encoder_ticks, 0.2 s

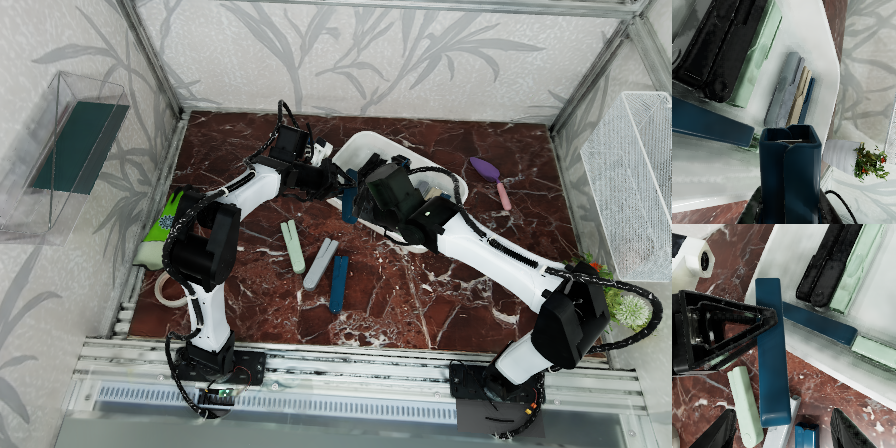R joints 46 93 75 -29 10 54, 331 -5 183, 58 36 -73, -5 -88 -47, 55. L joints -18 111 78 -17 47 -44, 411 43 131, 19 -83 -53, 4 -54 84, 29. Camera -134 45 950, 47 2 -88, 6 -100 1
2572,3110,2903,1714,2162,2663,55,1848,3308,2933,1851,2582,1552,29

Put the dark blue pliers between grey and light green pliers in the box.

2573,3095,2891,1734,2134,2651,56,1847,3306,2930,1868,2605,1553,18
